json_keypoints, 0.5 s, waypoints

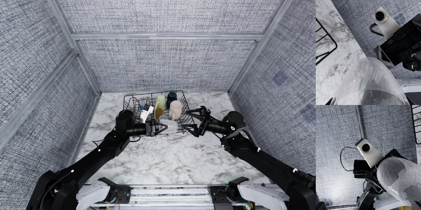R 262 -69 299, 26 97 2, -17 6 -98, 88. L 251 42 254, 20 -96 -17, -51 -25 82, 68. Camera -61 65 795, 64 0 -77, 0 -100 0
{"right": {"points": [231.0, -185.2, 297.0, 270.8, -72.7, 352.5, 252.4, -65.7, 246.0]}, "left": {"points": [226.1, 157.8, 274.7, 228.4, 31.0, 290.5, 272.8, 53.2, 218.2]}}

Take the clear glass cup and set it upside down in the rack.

{"right": {"points": [231.0, -185.2, 297.0, 270.8, -72.7, 352.3, 252.4, -65.7, 246.3]}, "left": {"points": [247.1, 162.5, 305.6, 260.2, 42.0, 321.7, 286.9, 48.8, 284.4]}}
